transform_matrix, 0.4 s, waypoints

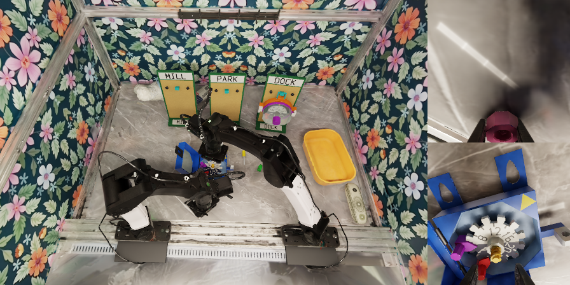R 269 55 78, -2 -1 -100, -30 -95 2, 35. L 88 86 15, -1 1 -100, 66 -75 -1, 25. Camera -187 37 990, 51 2 -86, 3 -100 0
right matrix: 0.953 -0.304 -0.018 0.269 -0.304 -0.953 -0.013 0.055 -0.013 0.017 -1.000 0.078; gripper: 0.035
left matrix: 0.750 0.662 -0.010 0.088 0.662 -0.749 0.011 0.086 0.000 -0.014 -1.000 0.015; gripper: 0.025

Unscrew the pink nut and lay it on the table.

right matrix: 0.953 -0.304 -0.014 0.269 -0.304 -0.953 -0.016 0.055 -0.008 0.019 -1.000 0.079
left matrix: 0.750 0.662 -0.010 0.087 0.662 -0.749 0.011 0.086 0.000 -0.014 -1.000 0.015; gripper: 0.038
